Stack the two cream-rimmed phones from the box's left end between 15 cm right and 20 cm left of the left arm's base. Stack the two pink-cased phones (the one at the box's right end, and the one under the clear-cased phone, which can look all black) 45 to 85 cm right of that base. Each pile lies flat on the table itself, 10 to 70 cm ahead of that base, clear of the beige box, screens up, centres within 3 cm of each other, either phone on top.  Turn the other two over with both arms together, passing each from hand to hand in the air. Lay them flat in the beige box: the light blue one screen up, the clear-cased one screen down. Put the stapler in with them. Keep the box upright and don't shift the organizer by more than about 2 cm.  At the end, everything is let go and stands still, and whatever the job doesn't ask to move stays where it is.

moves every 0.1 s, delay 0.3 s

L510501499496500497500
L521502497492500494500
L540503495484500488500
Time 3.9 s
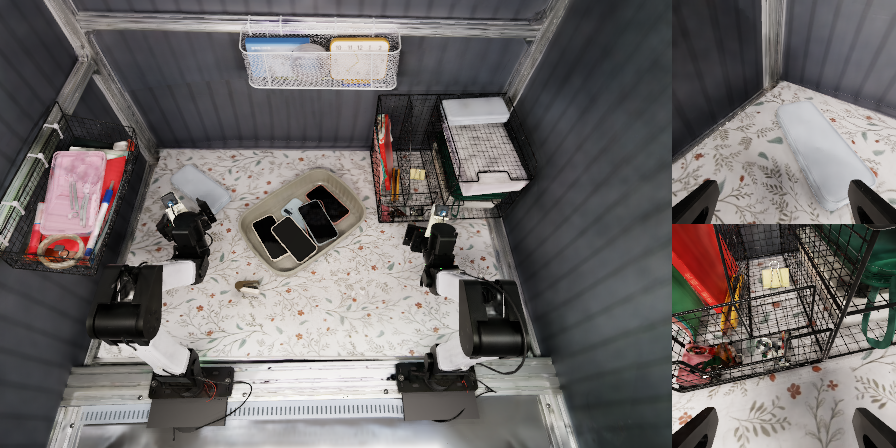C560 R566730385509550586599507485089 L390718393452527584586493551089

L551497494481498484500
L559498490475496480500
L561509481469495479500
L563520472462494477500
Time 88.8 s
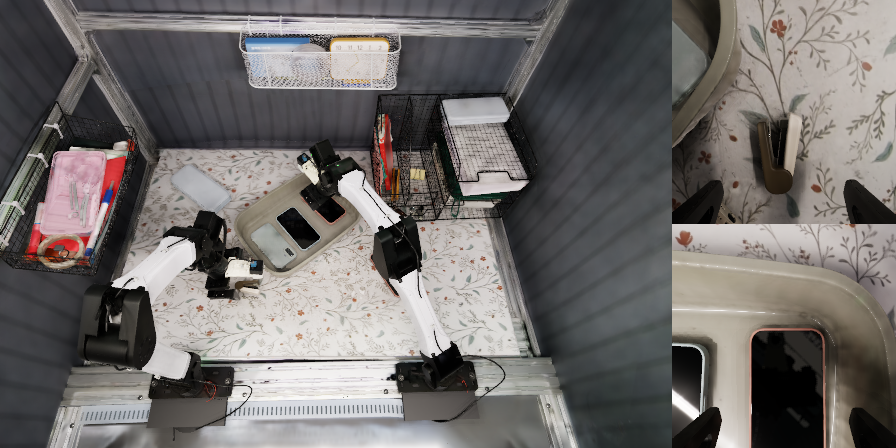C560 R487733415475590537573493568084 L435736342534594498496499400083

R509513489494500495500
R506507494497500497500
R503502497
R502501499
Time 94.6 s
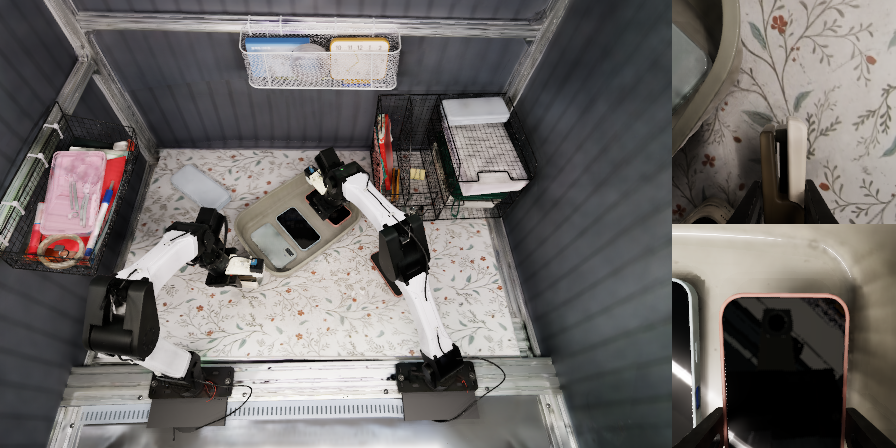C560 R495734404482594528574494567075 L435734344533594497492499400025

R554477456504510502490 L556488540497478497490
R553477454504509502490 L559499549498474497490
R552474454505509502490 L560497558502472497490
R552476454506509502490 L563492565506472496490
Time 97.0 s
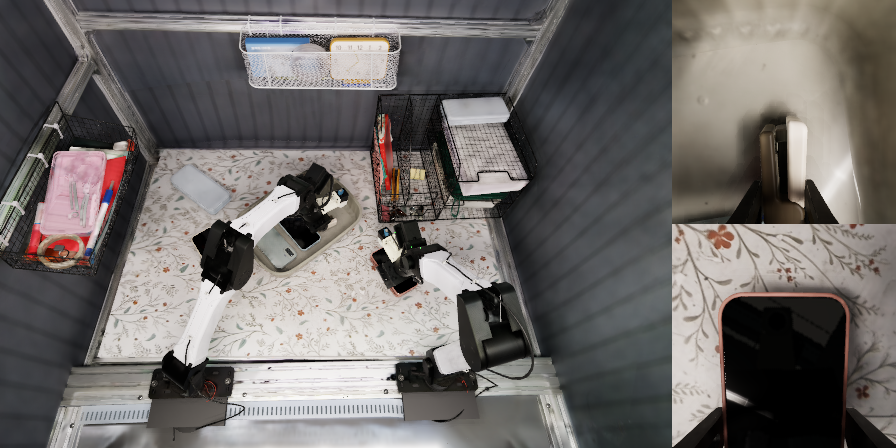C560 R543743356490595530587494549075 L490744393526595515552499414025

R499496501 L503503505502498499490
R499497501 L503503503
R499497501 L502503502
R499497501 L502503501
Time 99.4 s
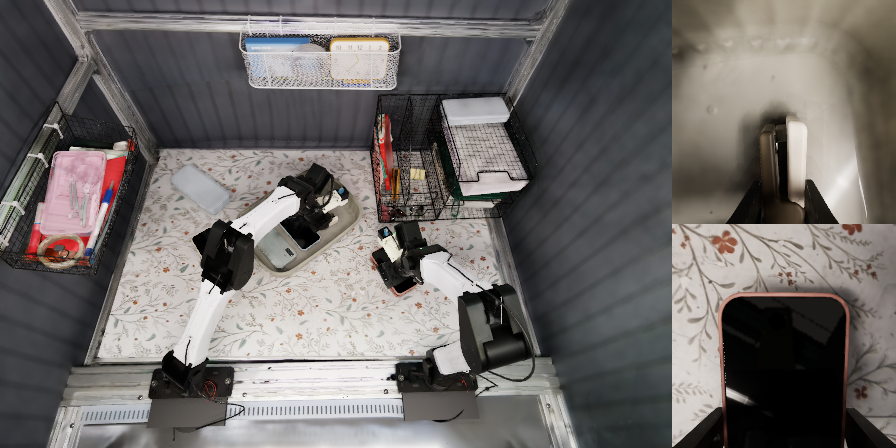C560 R542743356489594531587494549075 L491745395527595518554500416029

R501474498 L499463504503500498521
R501464496 L499451506504499497509
R502455492496500499500 L495434500506499496500
R503453489494500499500 L490423491507500495500
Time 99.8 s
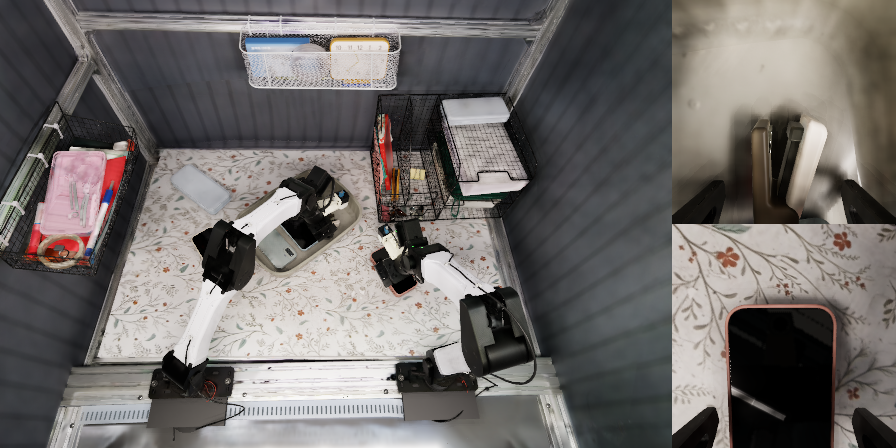C560 R542739358488593534587493549088 L490747393525596515553499415084

R505465485492500498500 L476427471506500496500
R505478482491500498500 L466428456506500495500
R504495481490500498500 L461438449507500495500
R504504482490500498500 L464448453508500494500
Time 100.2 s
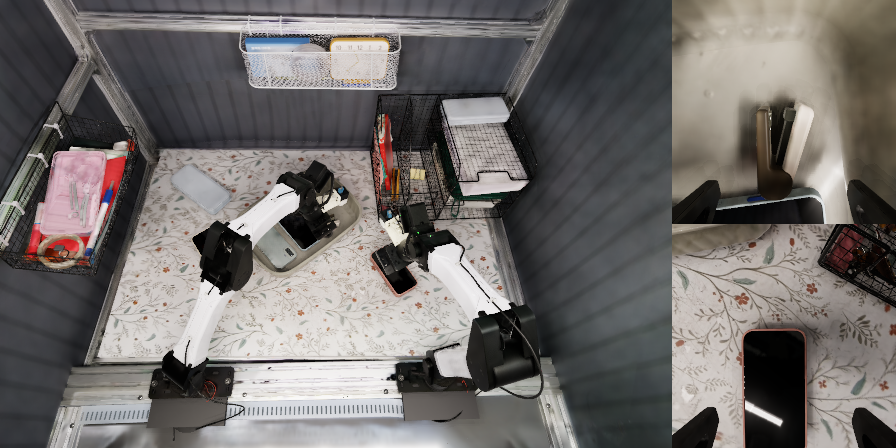C560 R541722361487591539587492549088 L488739390524596514553499415088

R503505487493500498500 L471459463509500494500
R502504490494500499500 L475465470508500495500
R501503492495500499500 L483469483508500495500
R501503494496500499500 L488470490509500495500
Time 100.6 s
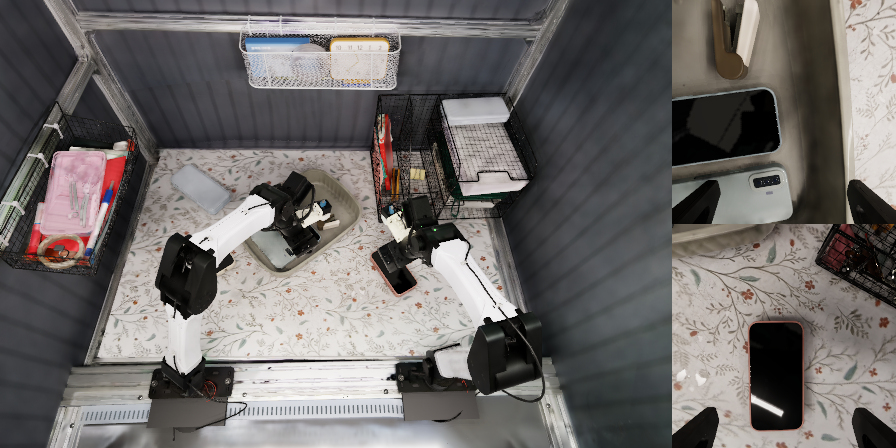C560 R542718359488593535587493549088 L475729370523597511553497415088

R501503495497500499500 L493472499509500494500
R501503496 L496473504508500495500
R501503498 L499473508508500494500
R500502499 L500473509508500494500
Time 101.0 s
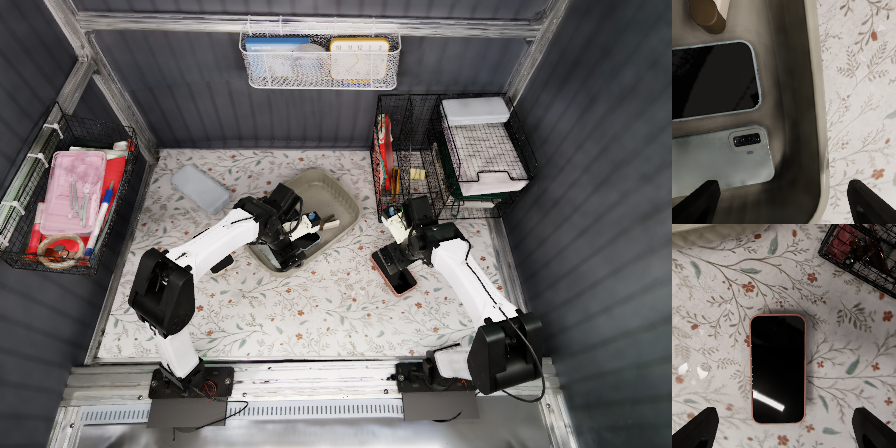C560 R542718357488594533587493549088 L469727361522597510553497415088

L500473509508500495500
L500473508508501495500
L501475507508501495500
L502479506506501496500
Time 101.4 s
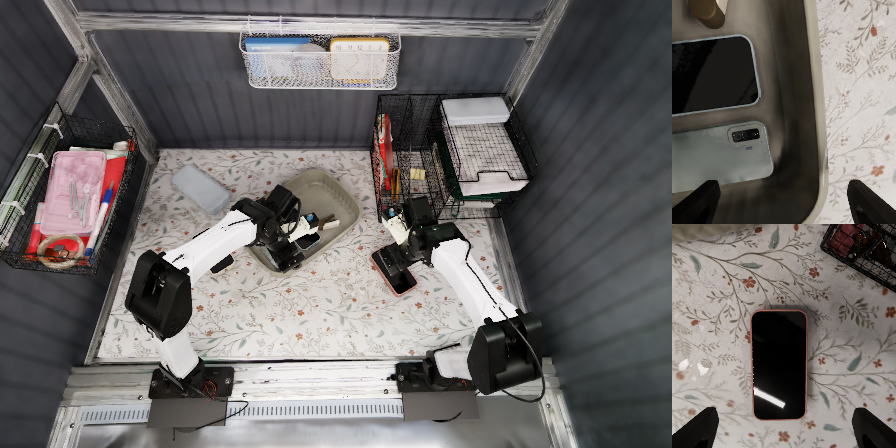C560 R542718357489594531587494549088 L469727360523597511553497415088

L502487504504500497500
L502496502
hold
hold
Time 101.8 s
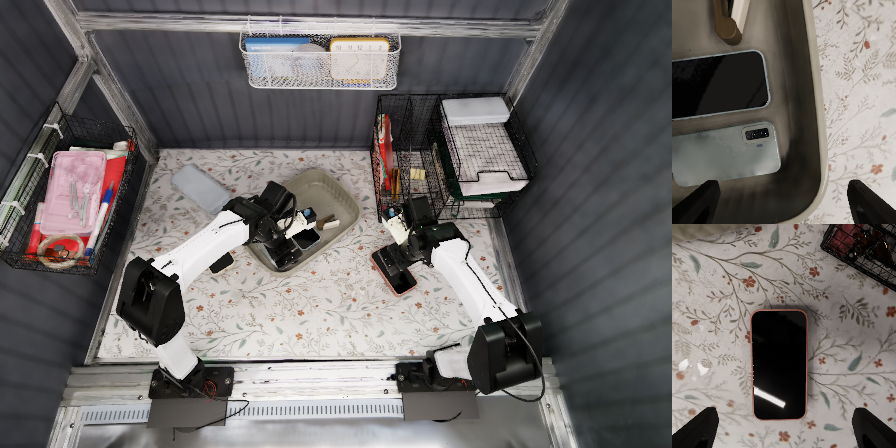C560 R542718357489594531587494549088 L468721362526595517553501415088

hold
hold
hold
hold
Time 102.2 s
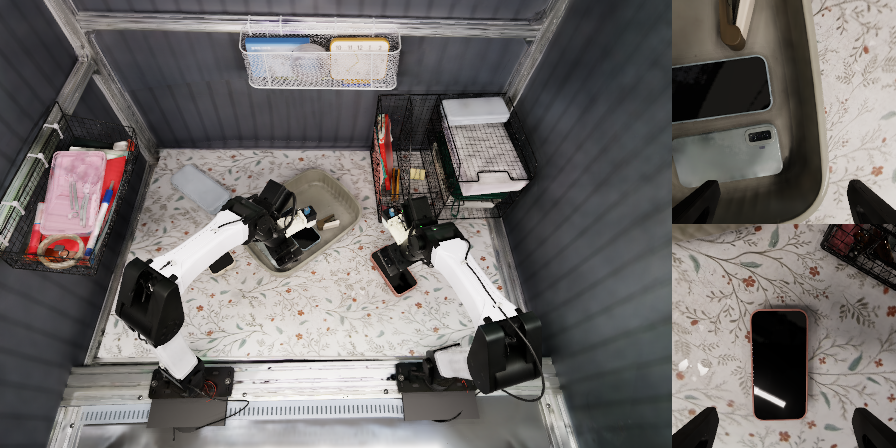C560 R542718357489594531587494549088 L469720362527595518553501415088

hold
hold
hold
hold
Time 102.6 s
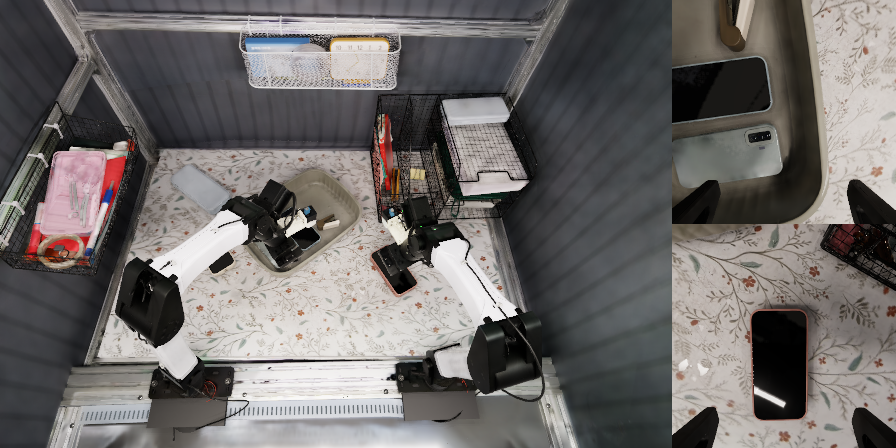C560 R542718357489594531587494549088 L469720362527595518553501415088

hold
hold
hold
hold
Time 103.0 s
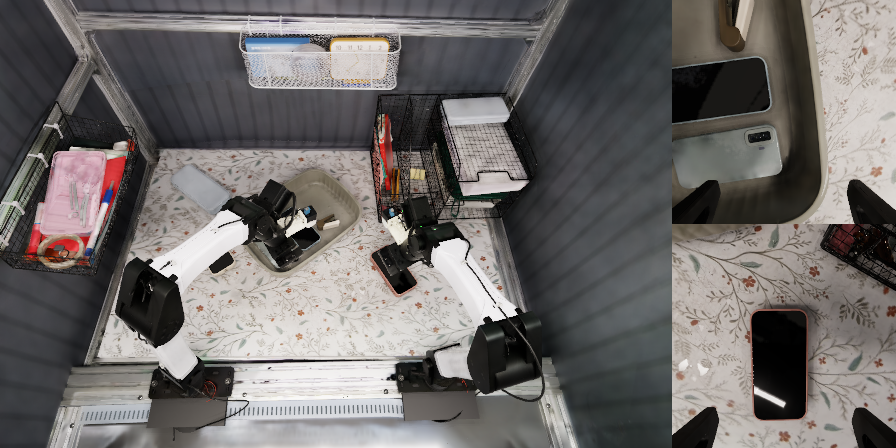C560 R542718357489594531587494549088 L469720362527595518553501415088

done
